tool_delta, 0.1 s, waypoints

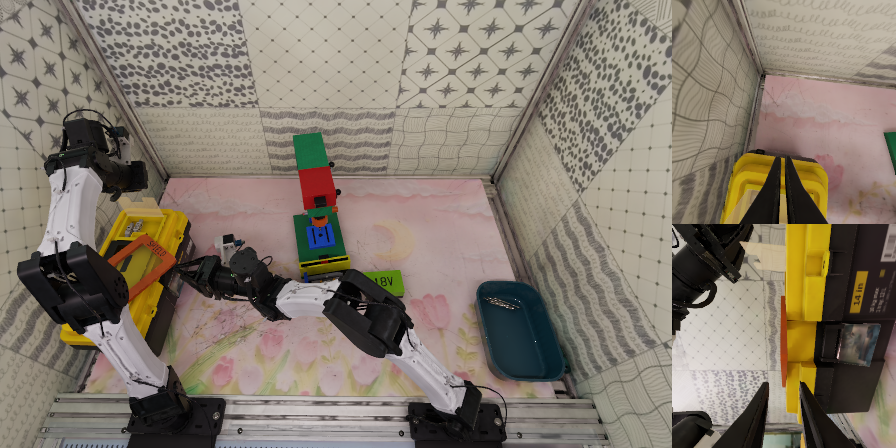R -353 699 390, -98 1 19, 1 100 0, 33. L -498 631 616, -7 79 61, 99 0 12, 6. Camera 883, 0 80 60, 100 0 0

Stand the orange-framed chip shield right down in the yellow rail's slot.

R501499499500499498501 L500500500500500500499
